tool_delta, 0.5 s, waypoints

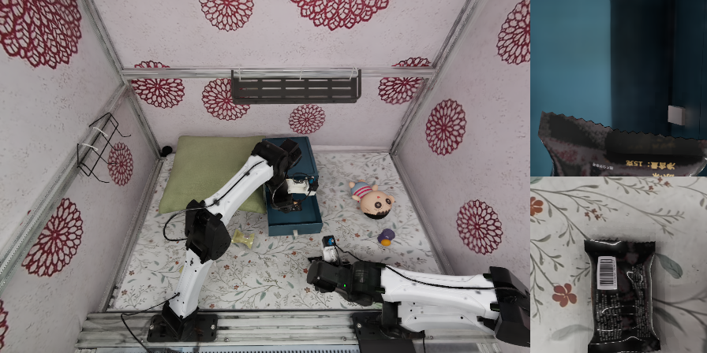R 187 789 268, -9 85 52, 99 0 16, 65. L 63 691 452, 26 97 -2, 5 -4 -100, 40. Camera 885, 0 77 64, 100 1 0

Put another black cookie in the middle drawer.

R492502501501496497501 L500500501500499499498
